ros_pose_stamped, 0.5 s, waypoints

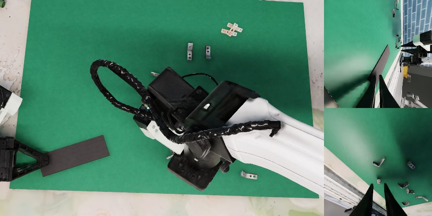R 181 -125 41, -1 -2 -100, 82 -57 0, 23. L 196 132 19, 8 -85 -52, -18 -52 83, 7. Camera 1 -3 854, 32 -8 -94, -4 -100 7
right_pose: {position: {x: 0.1805, y: -0.1247, z: 0.0405}, orientation: {x: 0.887, y: 0.461, z: -0.008, w: 0.005}}
right_gripper: {position: 0.0227}
left_pose: {position: {x: 0.1957, y: 0.1317, z: 0.0187}, orientation: {x: 0.869, y: -0.061, z: 0.078, w: 0.485}}
left_gripper: {position: 0.0065}

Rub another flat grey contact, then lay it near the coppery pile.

right_pose: {position: {x: 0.1830, y: -0.1224, z: 0.0215}, orientation: {x: 0.886, y: 0.464, z: -0.003, w: 0.004}}
right_gripper: {position: 0.0231}
left_pose: {position: {x: 0.1929, y: 0.1331, z: 0.0145}, orientation: {x: 0.874, y: -0.054, z: 0.071, w: 0.478}}
left_gripper: {position: 0.0072}
